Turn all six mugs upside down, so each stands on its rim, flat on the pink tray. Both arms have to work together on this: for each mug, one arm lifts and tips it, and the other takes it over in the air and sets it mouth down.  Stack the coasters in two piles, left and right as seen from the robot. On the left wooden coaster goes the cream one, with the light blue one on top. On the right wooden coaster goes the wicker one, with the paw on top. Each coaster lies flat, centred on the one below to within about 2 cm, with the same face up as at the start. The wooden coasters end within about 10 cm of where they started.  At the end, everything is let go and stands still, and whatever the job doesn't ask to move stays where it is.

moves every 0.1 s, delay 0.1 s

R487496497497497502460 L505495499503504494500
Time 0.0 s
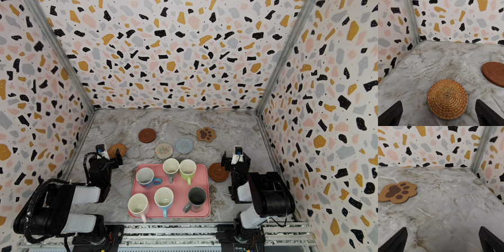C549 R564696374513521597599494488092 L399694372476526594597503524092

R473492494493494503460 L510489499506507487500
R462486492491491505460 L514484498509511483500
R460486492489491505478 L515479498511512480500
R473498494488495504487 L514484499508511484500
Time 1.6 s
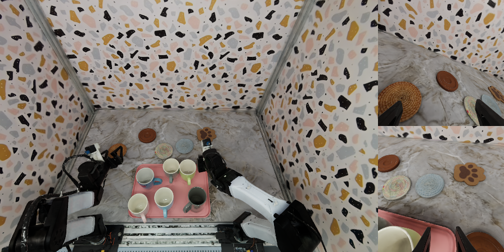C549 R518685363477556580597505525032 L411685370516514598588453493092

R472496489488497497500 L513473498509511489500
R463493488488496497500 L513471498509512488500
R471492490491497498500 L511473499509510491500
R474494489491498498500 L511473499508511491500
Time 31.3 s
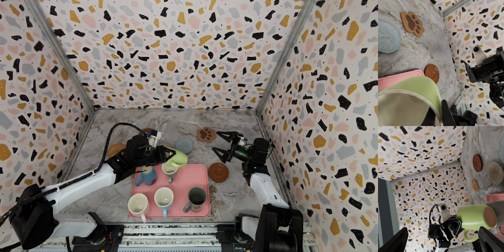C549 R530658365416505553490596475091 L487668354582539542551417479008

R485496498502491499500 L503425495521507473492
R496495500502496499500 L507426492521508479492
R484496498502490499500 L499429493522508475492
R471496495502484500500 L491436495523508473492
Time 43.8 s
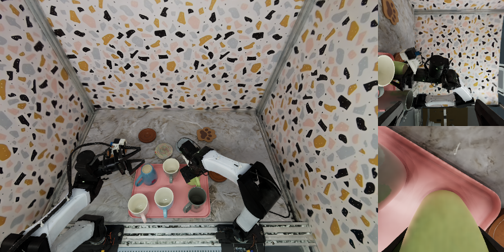C549 R508707348490598519587500550081 L454656344593500536500400499091

R502508498499500500511
R504508496
R505508495
R504507495
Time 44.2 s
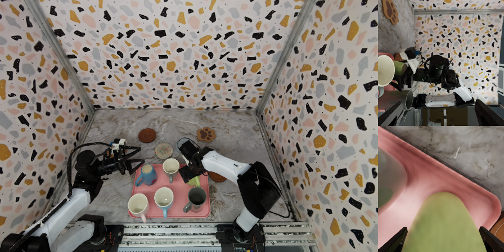C549 R507708349489597520587500550091 L454656344593500536500400499091

R502482496
R501458497
R498437497
R495425495
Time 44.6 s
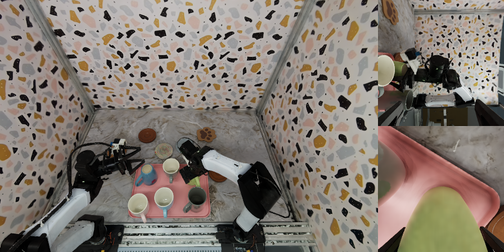C549 R508704348491598518587499549091 L454656344593500536500400499091

R490429482500498500460
R487439467498497498460
R483458459496496497460
R483470459497497497480
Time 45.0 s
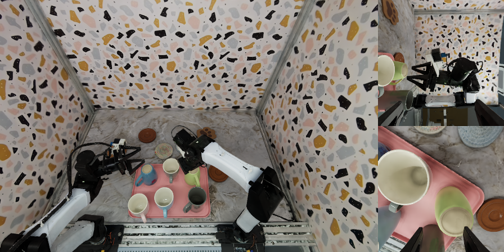C549 R501684345487597520585501553048 L454656344593500536500400499091

R485479464498499497488
R483489467499499498500
R480496470500499499500
R479501474
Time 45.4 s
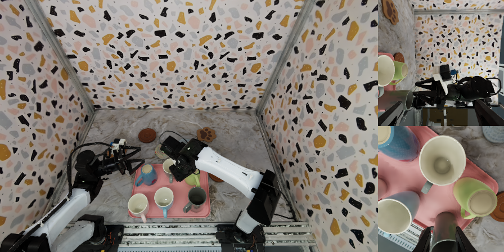C549 R493678333487598517581500558032 L454656344593500536500400499091

R485502483
R488505489500502500500
R489505493501501500500
R489506493
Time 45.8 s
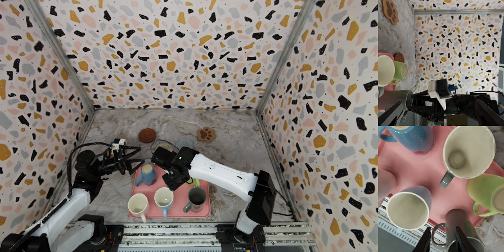C549 R488680326487598516580500560032 L454656344593500536500400499091

R489509492
R492509493
R494508495501501500500
R495507497
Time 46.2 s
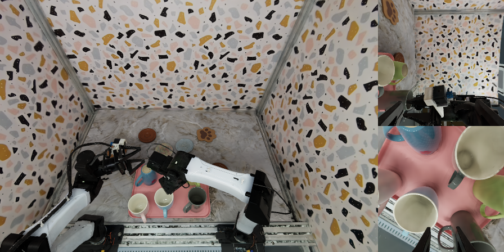C549 R484682323487598516579501561032 L454656344593500536500400499091

R495507497
R495506496501500500500
R495506497
R497505498
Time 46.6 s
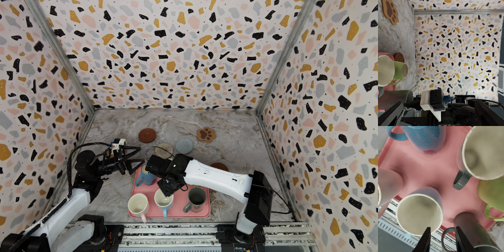C549 R483684322486598517579501561032 L454656344593500536500400499091

R499503500
R500502501
R501502501
R501502501
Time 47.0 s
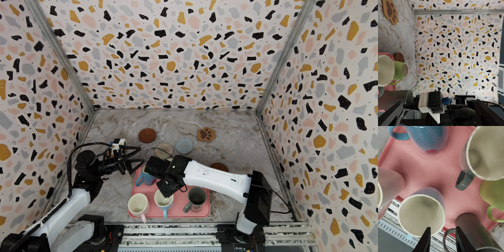C549 R482684322485598517579501561032 L454656344593500536500400499091

hold
hold
hold
hold
hold
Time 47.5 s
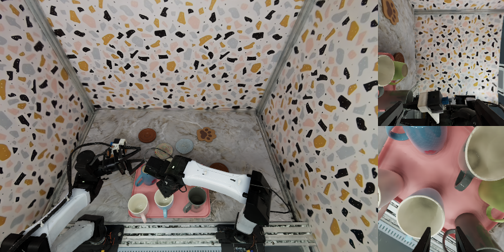C549 R482685322486598517579500561032 L454656344593500536500400499091

hold
R500515500
R500530500
R500533500
R496529501
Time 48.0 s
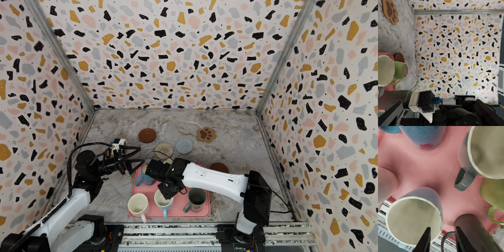C549 R484691321489598516580499561032 L454656344593500536500400499091

R491525503502500504500
R491520503502500504500
R492517503501500503500
R492509504501500503500
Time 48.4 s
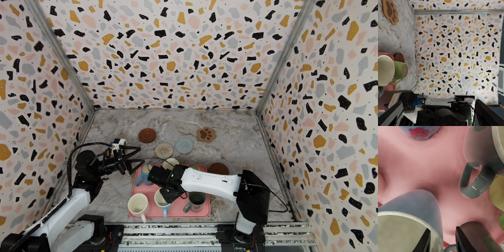C549 R484701321489598517579499561032 L454656344593500536500400499091

R495505503
R496502502501500502468
R498501502500500502468
R499500501500500501487
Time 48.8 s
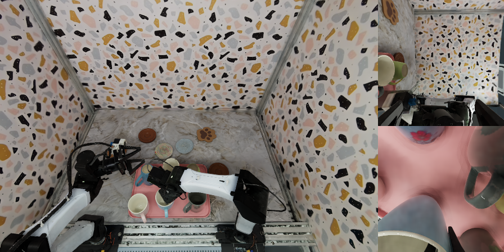C549 R483702322488598518580499561010 L454656344593500536500400499091

R499500500500499501492
R498500500499499501492
R499500500499499501492
R499485500499500502492
R498470499
R498455499499500503492
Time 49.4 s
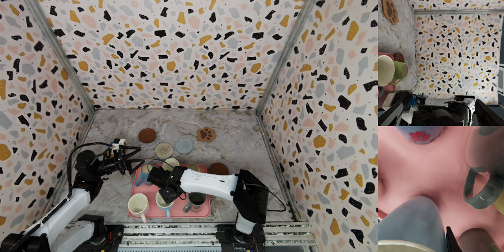C549 R483702322489598518580498561008 L454656344593500536500400499091

R496456500500500504492
R495453503499503512492
R500452504497507517492
R502451506496510523492
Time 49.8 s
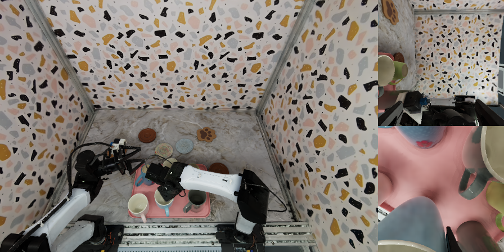C549 R483695322488598517580500560008 L454656344593500536500400499091

R499453507496512528492
R497462506496511530492
R493468505495510530492
R488467507496510532492
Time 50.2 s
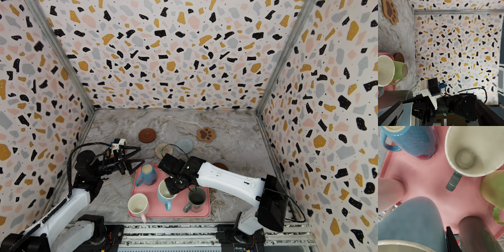C549 R487687324472595516585517549008 L454656344593500536500400499091

R484462509497509535492
R483459510499508537492
R482456511500507538492
R481455512501506539492
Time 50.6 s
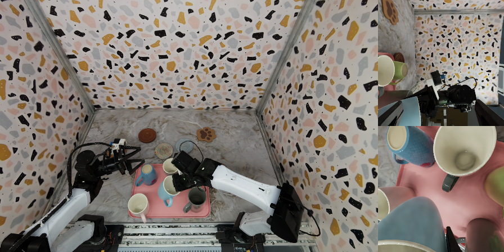C549 R490685326452586517585540536008 L454656344593500536500400499091

R480453513502505540492
R480451514503503541492
R480447514504502541492
R480444514506500542492
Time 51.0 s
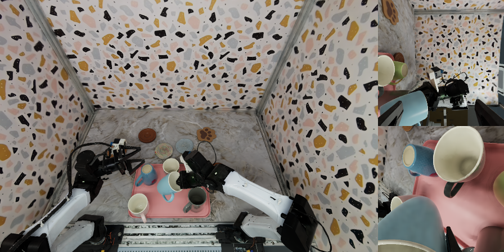C549 R491684329435573520576560526008 L454656344593500536500400499091

R481442514509499543492
R482440514511497543492
R483438514513496543492
R484435515516495543492
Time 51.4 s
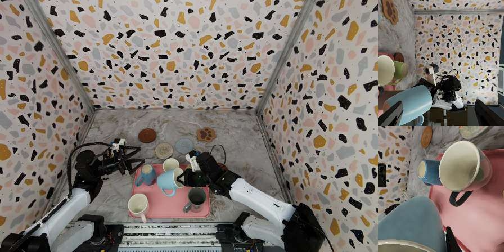C549 R491684332421557524561576521008 L454656344593500536500400499091

R487433514518494543492
R489432513521492541492
R490432512522491539492
R492435510524490535492 L506501489500506500500
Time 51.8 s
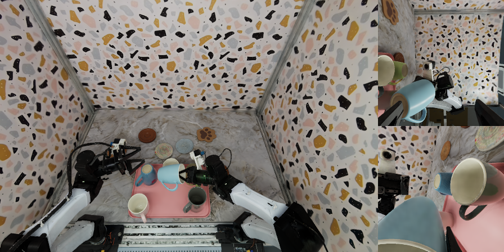C549 R490681338409530527537590523008 L454656344593500536500400499091

R494438507525490532492 L510501481500511500500
R496439503524491527492 L511501479500512500500
R497442500523492523492 L514501480500511500500
R498445498522493519492 L516501483500508500500
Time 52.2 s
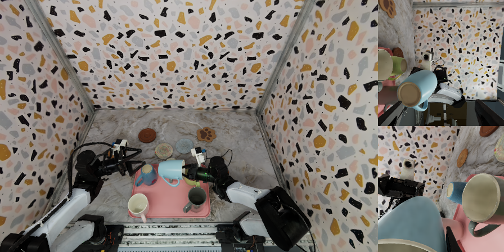C549 R489678341404513526521593529008 L456656342595500530500400499091

R499452499521494517492 L516501486500507500500
R501459499518495514492 L513501489500505500500
R502464499517496512492 L510502493
R502464499516497512492 L509502495500501500500
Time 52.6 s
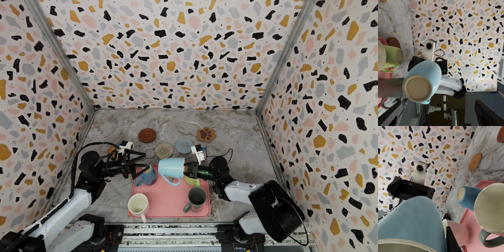C549 R489674341403503523512592536008 L461656337598500522500400499091

R501465499516497511492 L509501496500501500500
R502468500515497511492 L509501496500501500500
R502468500514498510492 L507501497
R502469499513498509492 L504501499
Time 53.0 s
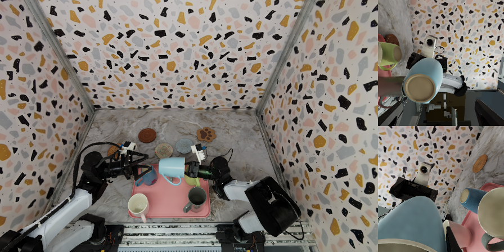C549 R489673342402499521508592540008 L464656335598500519500400499091

R502469498513499508492 L502501500
R502470499512499508492
R502473500511499507492
R501476500510500506492
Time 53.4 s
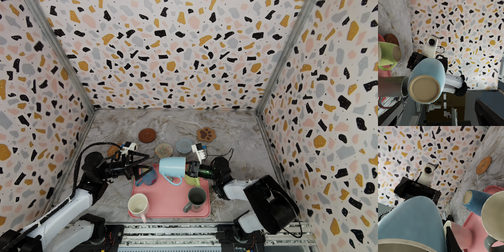C549 R489671341402496520505590543008 L464656335598500520500400499091

R500481500508500505492
R499485501506500503492
R499489501504500502492
R499494501
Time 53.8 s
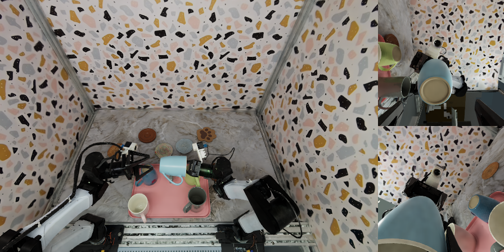C549 R489665341402490518500587550008 L464656335598500520500400499091

hold
R500502501
R500503501
R500503501
R500503501
R500503501
R500503501 L500502499
R500503501 L500502500
R500502501 L500502500
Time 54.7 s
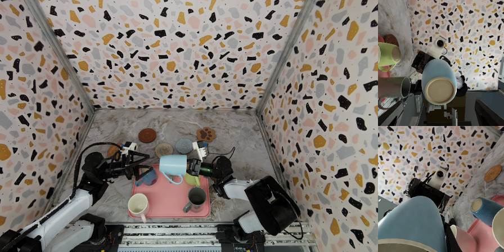C549 R489665341402489518500586551008 L464656335598500520500400499091

hold
hold
hold
hold
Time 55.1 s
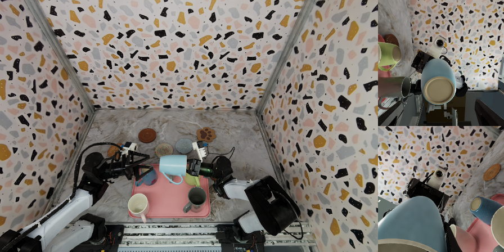C549 R489665341402490518500587550008 L464656335598500520500400499091

hold
L515501500
L530501500500498501500
L535500502500497502500
L536497509501493502500
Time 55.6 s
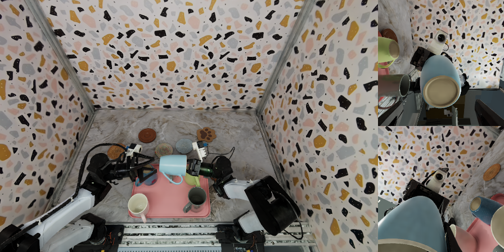C549 R489665341402490518500587550008 L471658332599501516501400500091

L536492515503489502500
L527490516503490501500
L523489514504491500500
L520490516504492500500
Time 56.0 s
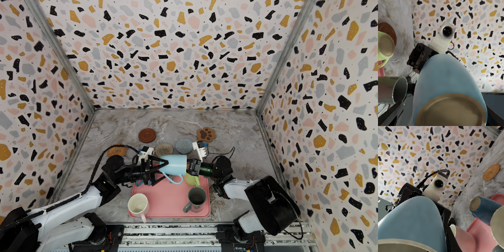C549 R489665341402490518501587549008 L482660331598504518504400502091

L519490513504494499500
R499499499 L516490510503495499500
R499498498 L509490509503496499500
R499498498 L506490508503497499500
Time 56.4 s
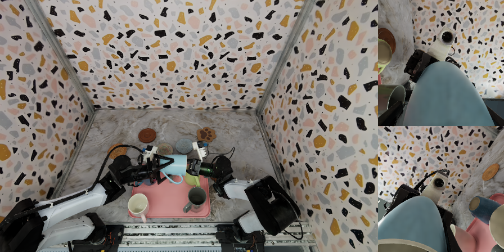C549 R489666342402491519501587549008 L487660333597505523504400501091

R500498499 L504490507503498499460
L503490506503498499460
R500498499 L502496505501498501460
R500498499 L502496505501499500460
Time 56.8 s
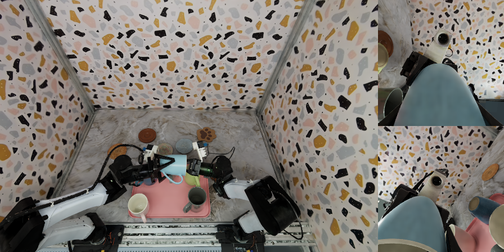C549 R489666342402491519501587549008 L488658334597503524503400500079

R500498499 L502496504501499500460
R500498499500500501524 L502496504
R500499499500500501524 L502497503
R499500499500500500519 L501497503
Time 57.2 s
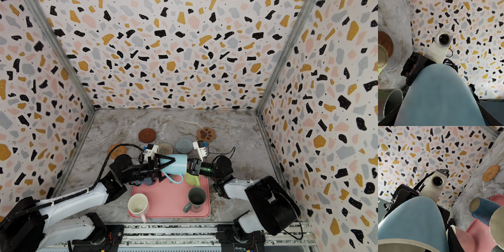C549 R490664342402489519500586550021 L488659335597504524504400500079

R499505500 L500493500
R499506499 L500495499
R499506499498499498500 L500495499
R514507500498499498500 L500495499
R529508502498500498500 L500495499
R540509502498499498500 L500495499
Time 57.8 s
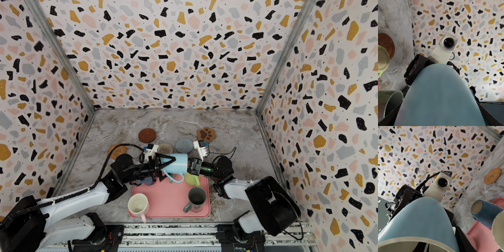C549 R491663342403488519499585552031 L489659335597504525505400500079

R546508505497503498500 L499496501
R544507504495505498500 L498495501
R539506503494505498500 L498493501503500498490
R537505507492509498500 L498496498502499505490
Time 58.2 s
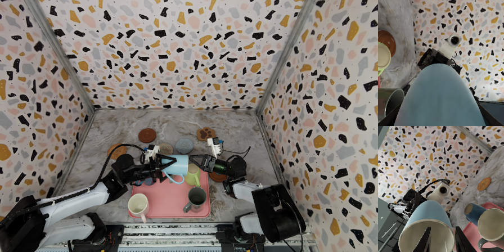C549 R505660345405485526502583556031 L489659334597506524506400501079

R536506513490513498500 L498500495501499511490
R529510513488512499500 L498500493501499512490
R529513517486514499540 L498501490502499515490
R532515522483516500540 L498507488501500519490
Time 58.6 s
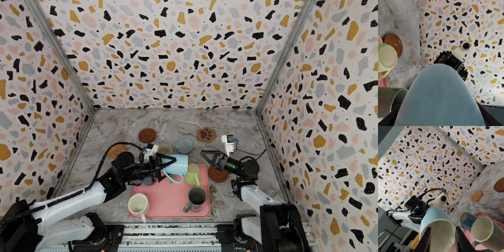C549 R516653347409483537509579561040 L488659335595514526514401501079

R530514522484515500540 L497510490500500518490
R520515518486511500521 L496512489501501520490
R510519515487506501512 L494514488501502523490
R506519512488504501500 L494515486502503526490
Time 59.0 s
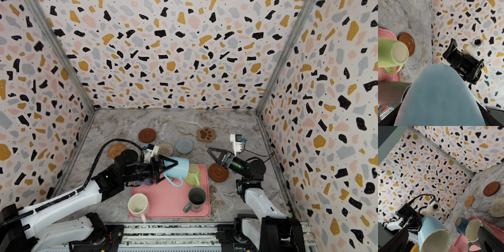C549 R523652350413484547516582556090 L488661332592530526531405501079

R506518511490504500500 L494514485502504527490
R506517511490504500500 L493518485502505529490
R506517511490504500500 L491524487501506530490
R505515509491503500500 L490527487501507531490
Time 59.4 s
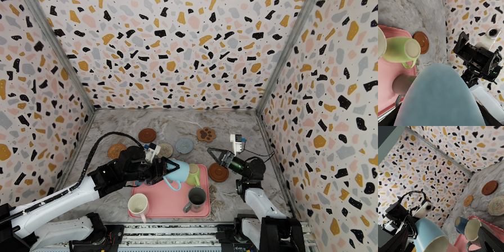C549 R523653351414485549516583553091 L488661329584549525552414495079

R503512506493502500500 L489527486502507531490
R501508503496501500500 L489524485503509531490
R500504501 L488522485503510530490
R500502500 L486521487503510530490
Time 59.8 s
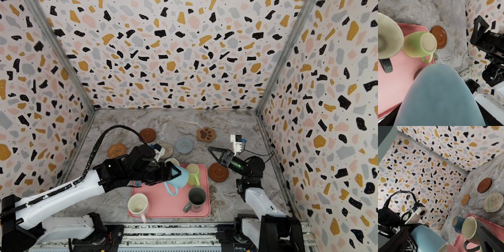C549 R525656353415489552517587547091 L487665326570569522572431487079

L485522487502510530490
L484522486502511530490
L483522486502512531490
L482522484502513531490
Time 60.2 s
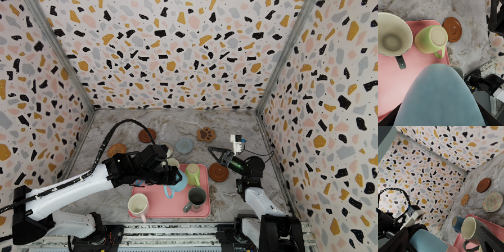C549 R525656353415489552517587546091 L487669323551584519585453475079

L481521485502513531490
L481518488501509524490
L479517489501508523490
L479516488501509524490
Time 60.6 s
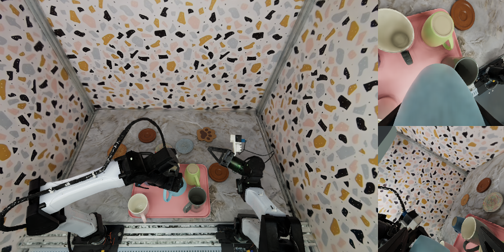C549 R525656353415489552517587546091 L487671320539591517588469464079

L481515489501508523490
L481516489500510524490
L479517488500511526490
L478515489500509524490
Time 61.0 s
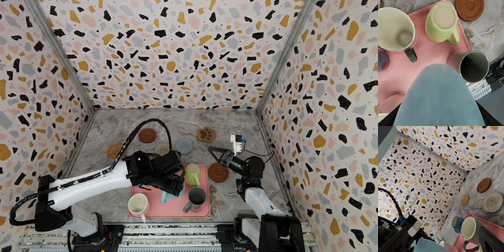C549 R525656353415489552517587547091 L486673318526595517588485454079

L478512491500506520490
L476511493499503516490
L478509493499501513490
L480508494498500512490
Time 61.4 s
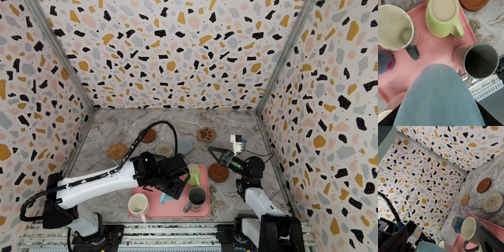C549 R525656353415489552517587547091 L486674317520596518586492450079

L481508494498500511490
L482508495498500510490
L485507495498500508490
L489505496498500506490
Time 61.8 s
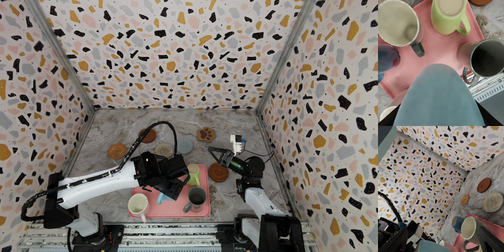C549 R525656353415489552517587547091 L483675317515597518587496450079

L493504497499500504490
L496503498
L498502499
hold
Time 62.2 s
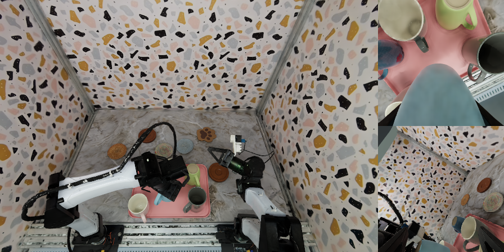C549 R525656353415489552517587547091 L481676317511598517587499450079

hold
hold
hold
hold
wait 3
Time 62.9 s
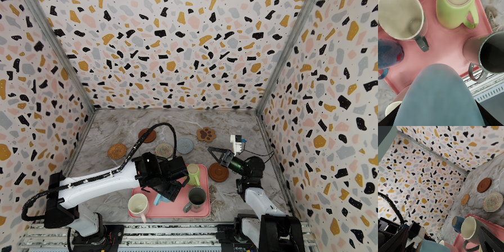C549 R525656353415489552517587547091 L481676316510598517587500450079

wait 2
L501512500
L502526500
L502536500499500499490
L504535501
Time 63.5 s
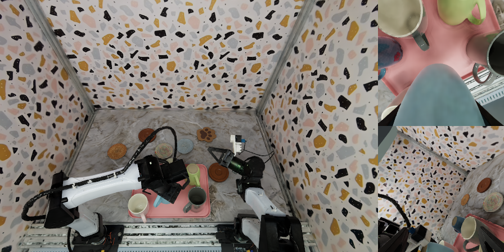C549 R525656353415489552517587547091 L479683316507599516587502450079

L509533503501500495490
L511535502501500495490
L511536502500500495490
L511535503500500495490
